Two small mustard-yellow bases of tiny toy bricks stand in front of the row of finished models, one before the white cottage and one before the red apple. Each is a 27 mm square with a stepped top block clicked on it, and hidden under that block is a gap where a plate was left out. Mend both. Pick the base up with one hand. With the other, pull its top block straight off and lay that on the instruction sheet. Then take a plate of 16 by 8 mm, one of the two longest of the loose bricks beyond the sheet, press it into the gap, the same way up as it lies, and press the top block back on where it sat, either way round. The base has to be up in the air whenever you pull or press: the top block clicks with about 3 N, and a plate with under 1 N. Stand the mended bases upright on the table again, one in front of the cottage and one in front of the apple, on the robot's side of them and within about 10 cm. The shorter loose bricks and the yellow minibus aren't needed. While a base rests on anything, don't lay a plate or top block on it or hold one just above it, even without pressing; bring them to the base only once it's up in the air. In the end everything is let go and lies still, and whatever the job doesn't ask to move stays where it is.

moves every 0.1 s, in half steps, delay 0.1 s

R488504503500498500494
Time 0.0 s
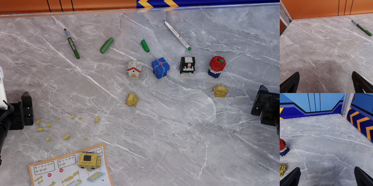C557 R583654352521538590598496478092 L422660350486546587599510510092

R475508506500496502494
R451518512498494502481
R430522518500492504484
R440510521504494504491
R439500529507496507483
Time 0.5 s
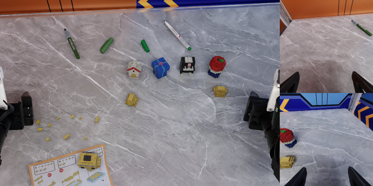C557 R575660352516544589599495485071 L422660350486546587599510510092

R437494535511498507483
R429496536509496507491
R451492528509500507500
R464490525509502507492
R468490523509504507492
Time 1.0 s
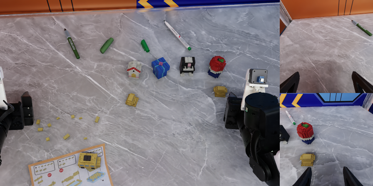C557 R563664355510545589600496491053 L422660350486546587599510510092

R462496523509500507500
R464494521509500507500
R470492519509502507500
R476486520510502505500
R478486520510502505500
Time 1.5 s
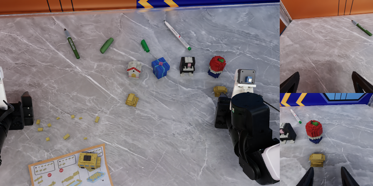C557 R557666356508545589600497493047 L422660350486546587599510510092

R480486518508502505500
R478490518508502505500
R479490516508502505500
R483494515506502505500
R489490513506502505500
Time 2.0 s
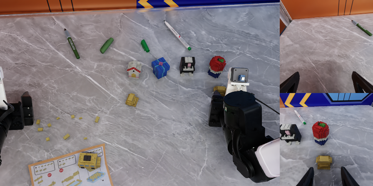C557 R553667358506545589600498494047 L422660350486546587599510510092

R493486513508504505500
R493486513508504505500
R493488511508504505500
R493488511508502505500
R495488510506502505500
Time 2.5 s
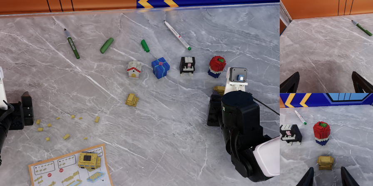C557 R552667358506544590600498494047 L422660350486546587599510510092

R497490508
R497494506
R500496502
hold
hold
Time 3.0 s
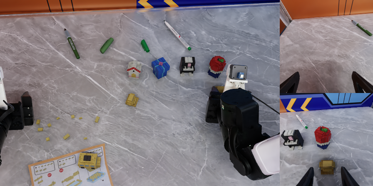C557 R552665360506542591600501493047 L422660350486546587599510510092

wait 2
R500510500
R500520502
R500528502
R500526504
R499518506
R499508508
R499508508
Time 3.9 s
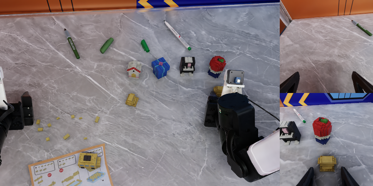C557 R552671359507543590600500493047 L422660350486546587599510510092

R499508508
R499508506
R501506506
R501504506
R502504504
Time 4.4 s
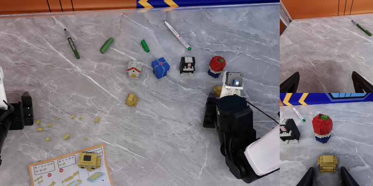C557 R552672360506542590600500493047 L422660350486546587599510510092

R502502504
R502502502
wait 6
R502502502
R504502502
R504502502
R504502500
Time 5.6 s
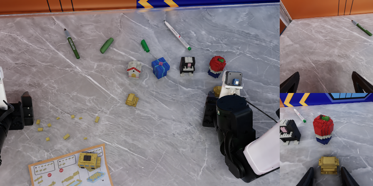C557 R551673361506542591600501493047 L422660350486547587599510510092

R504502500
R504502500
R504502500
hold
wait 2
R500502498500502498460
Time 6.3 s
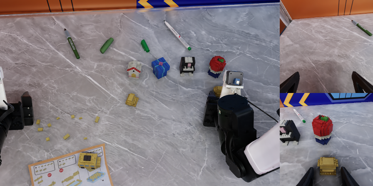C557 R552673361506542591600501493047 L422660350486547587599510510092

R500502498500502498460
R500502498500502498474
R502502498498502498475
R502502498498502498475
hold
